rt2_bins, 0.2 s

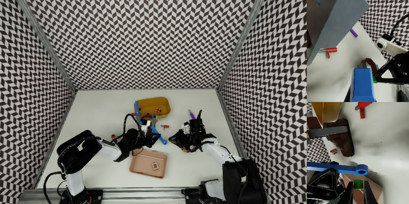R 263 -154 91, 29 69 -66, -29 -59 -75, 14. L 289 -78 99, 45 -85 -27, -55 -51 66, 12. Camera -114 -56 892, 63 0 -77, -1 -100 -1

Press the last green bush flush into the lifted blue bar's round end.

0 129 131 125 133 134 127 255 128 128 128 128 128 128 255
